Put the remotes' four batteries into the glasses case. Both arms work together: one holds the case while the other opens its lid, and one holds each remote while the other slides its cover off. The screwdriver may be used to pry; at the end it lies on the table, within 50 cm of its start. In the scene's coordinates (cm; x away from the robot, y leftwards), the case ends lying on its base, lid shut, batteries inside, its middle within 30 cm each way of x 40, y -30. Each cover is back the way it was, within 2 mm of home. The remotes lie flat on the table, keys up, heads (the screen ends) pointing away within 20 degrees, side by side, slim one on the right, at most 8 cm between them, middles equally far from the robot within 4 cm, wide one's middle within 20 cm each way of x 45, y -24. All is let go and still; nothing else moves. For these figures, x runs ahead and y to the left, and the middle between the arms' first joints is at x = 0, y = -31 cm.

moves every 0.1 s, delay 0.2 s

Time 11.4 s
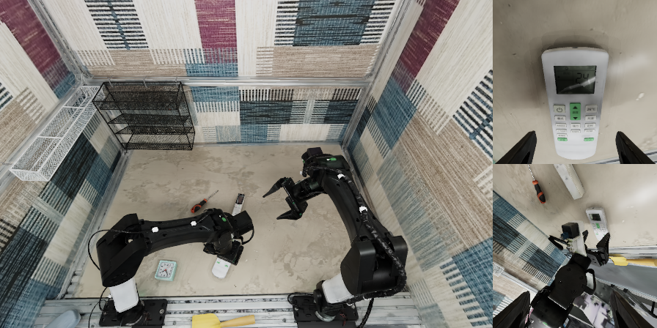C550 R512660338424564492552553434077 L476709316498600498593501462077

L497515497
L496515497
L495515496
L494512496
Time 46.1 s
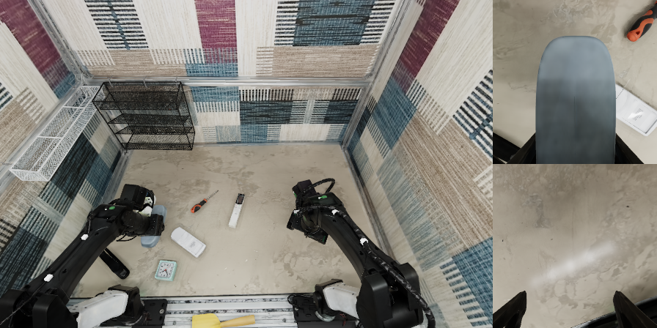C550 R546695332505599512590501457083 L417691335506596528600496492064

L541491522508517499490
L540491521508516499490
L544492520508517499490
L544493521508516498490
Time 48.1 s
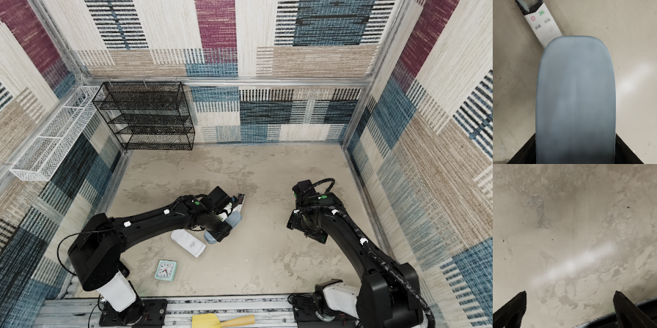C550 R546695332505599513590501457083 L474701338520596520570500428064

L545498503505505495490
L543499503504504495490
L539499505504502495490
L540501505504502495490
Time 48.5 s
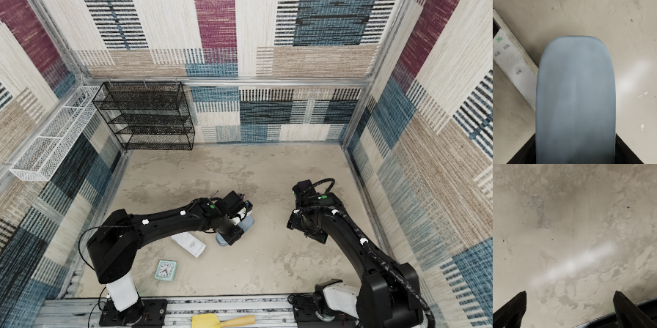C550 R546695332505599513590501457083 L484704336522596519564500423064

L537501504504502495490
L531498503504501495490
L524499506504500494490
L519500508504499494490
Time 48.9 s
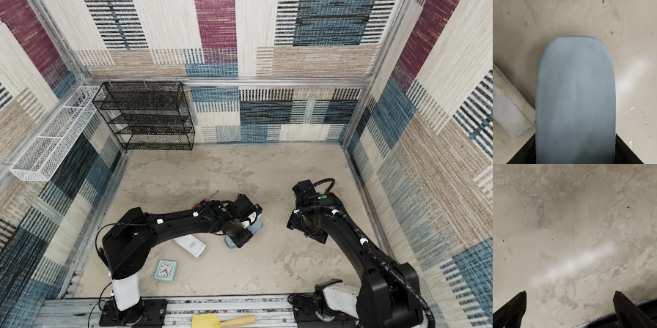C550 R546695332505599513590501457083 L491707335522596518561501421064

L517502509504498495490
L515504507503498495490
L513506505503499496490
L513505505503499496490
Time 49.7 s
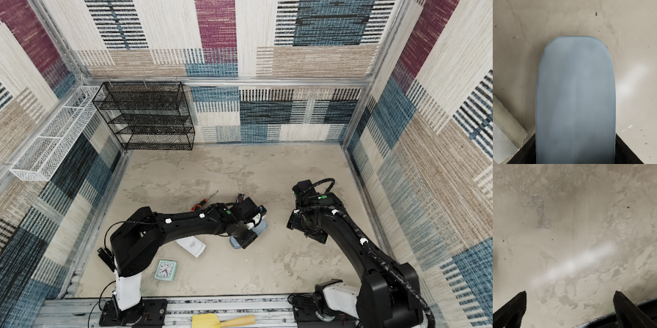C550 R546695332505599513590501457083 L494711337524595519561500421064

L509500503502499497490
L508500503502499497490
L508500502502499497490
L507500502
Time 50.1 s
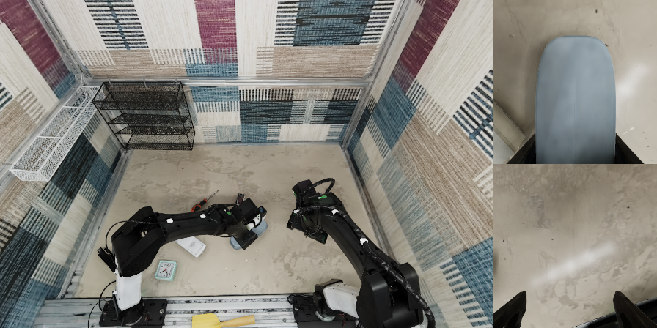C550 R546695332505599513590501457083 L495711337525595520561500421064

L505501501
L502501501
hold
hold
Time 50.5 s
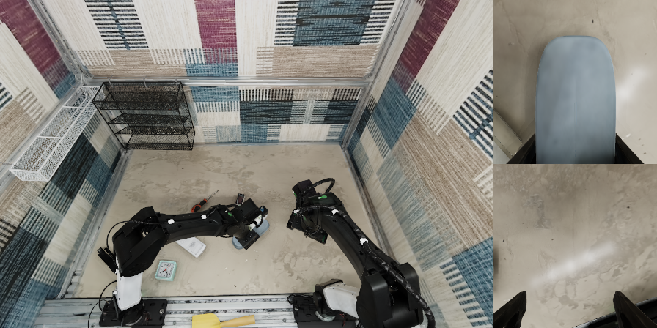C550 R546695332505599513590501457083 L496711337527594521562500421064

L499503500
L499506500
L499507500
L500508500
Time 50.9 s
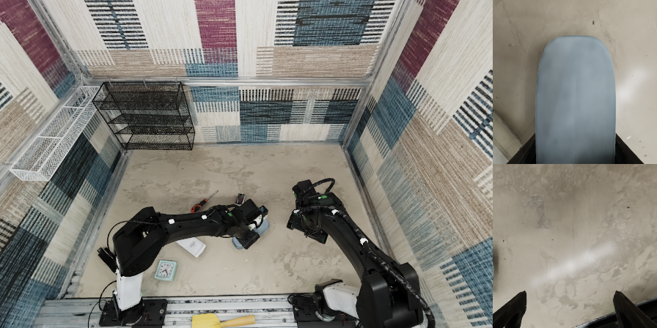C550 R546695332505599513590501457083 L496712337527594522562500422064

L500508500
L501507501
L501508501
L500500500
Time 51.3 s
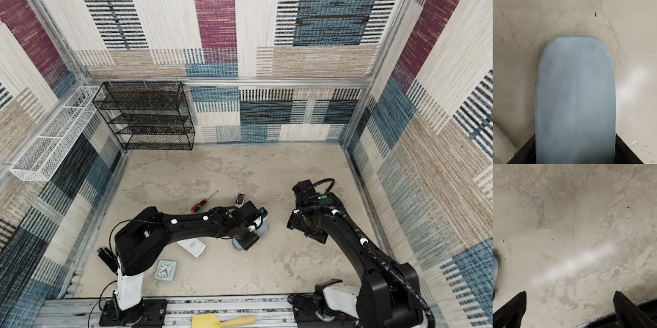C550 R546695332505599513590501457083 L496714337527594522562500422064

L500500500
hold
hold
L500500500500500500528
L500500500500500500528
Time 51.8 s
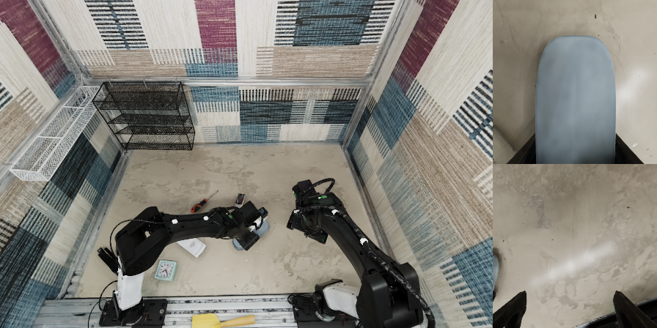C550 R546695332505599513590501457083 L497714337527594522562500422064

L500500500500500500519
hold
hold
hold
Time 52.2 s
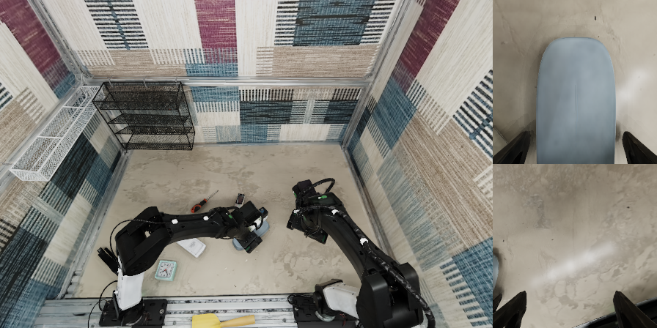C550 R546695332505599513590501457083 L497715338528593522562500422090

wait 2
L496495497504500496500
L492489494507500491500
L489486491511500486500
L491479492515500481500
L496480496517500477500
L500479499519500475500
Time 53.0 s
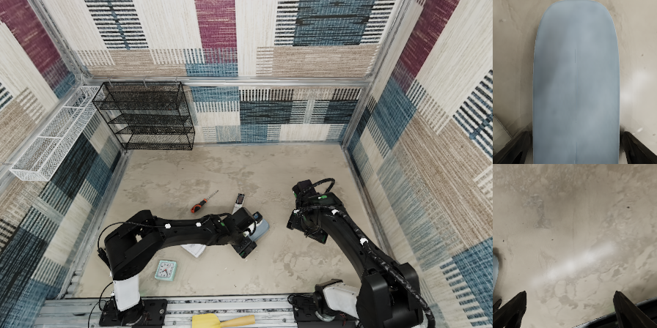C550 R546695332505599513590501457083 L490716333533590527562501421090

R486503504499503502500 L504481502518500476500
R471506507498506504500 L505482503517500478500
R459508510498508506500 L505484502516500480500
R466504509500508506500 L505484503512500485500
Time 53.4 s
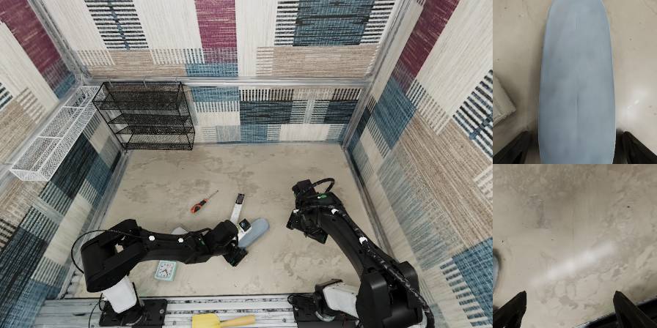C550 R544696332505599510590500456083 L487716330549578540562501422090

R465503509499511506500 L503486501511500485500
R461504509498513506500 L501489499511501485500
R452507509497514507500 L499491498513501483500
R463506505497512506500 L502491500510501487500
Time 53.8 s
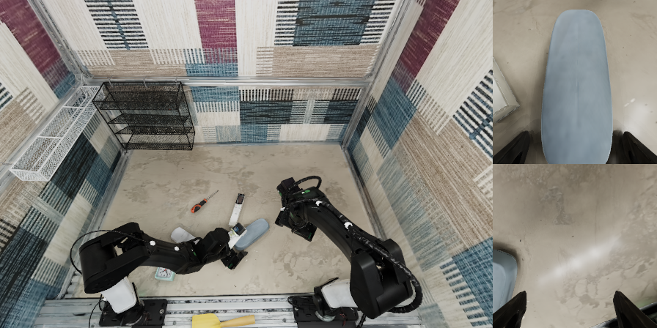C550 R531698337503600508586502450083 L485716329559565548563501422090

R465505504497514506500 L504491501507501491500
R462505505496516505500 L504492501504501495500
R457507505495516505500 L504492501503501496500
R464506502495514505500 L503492501503501497500
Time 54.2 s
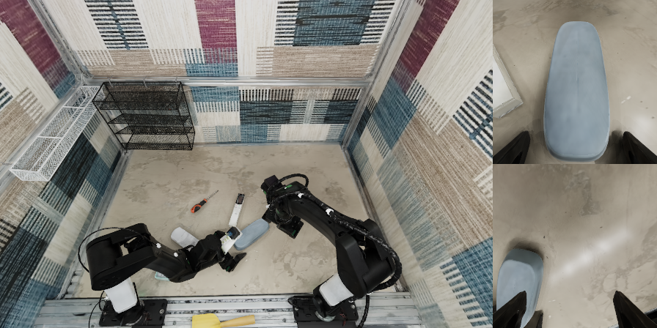C550 R522700339501600506581503441083 L485716328563559551563501422090

R471505499496514504500 L503492501503501497500
R475503498496513503500 L503493501502501497500
R475503498496511503500 L503494501
R479504497495509502500 L502496501
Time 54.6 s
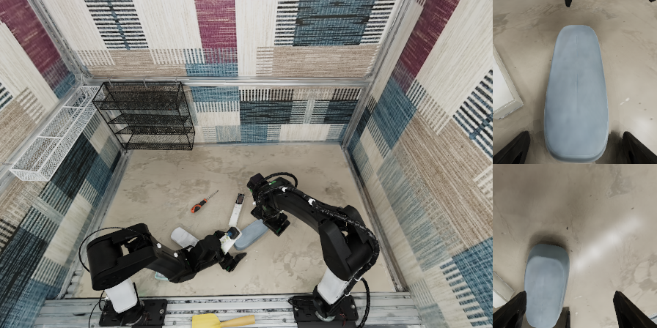C550 R512702342499600504573504432083 L485715329564557552563500422090

R483503495495508502500 L501497500
R485503495496507501500
R486502494496506501500
R487502493496505501500
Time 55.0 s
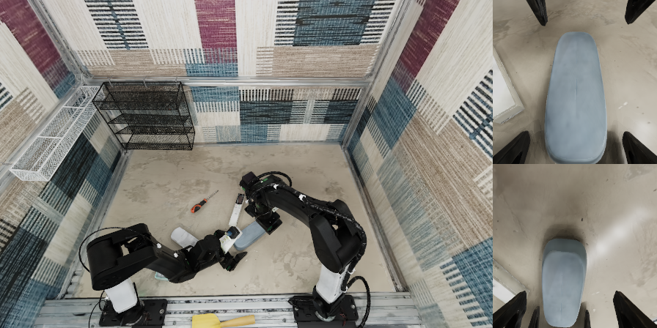C550 R506703344498600503567504426083 L486715329564556552562501422090

R488502493495505501500
R490502492495504501500
R492502491495503500500
R495502490496502500500
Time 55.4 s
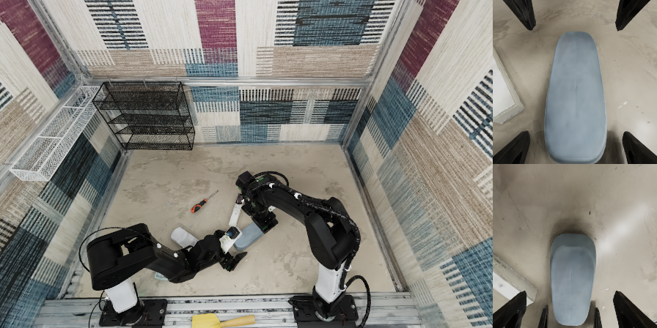C550 R504704345497600503565504424083 L486715329565556552562501422090

R496501490496501500500
R497501490496501500500
R497501490496501500500
R497501490496501500500
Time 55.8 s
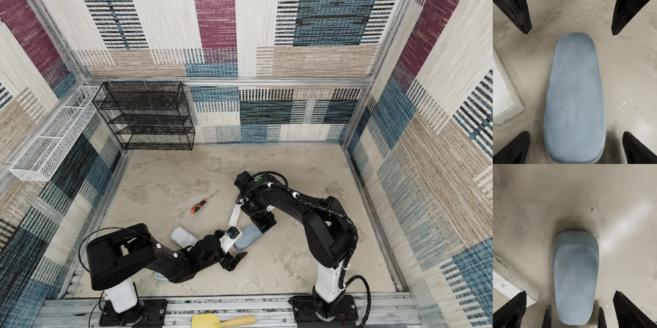C550 R503704345497600503564504423083 L486714329565556552562501422090

R497501492497500500500
R498501494
R500501497
hold
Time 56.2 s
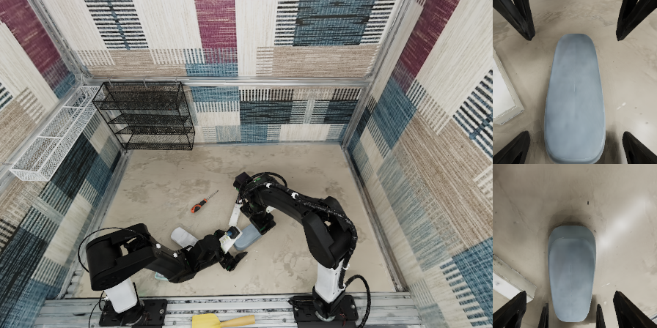C550 R502704343497600500563502423083 L486714329565556552562501422090

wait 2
L500504500
L500507500
L500508500
L500511500
L500512501
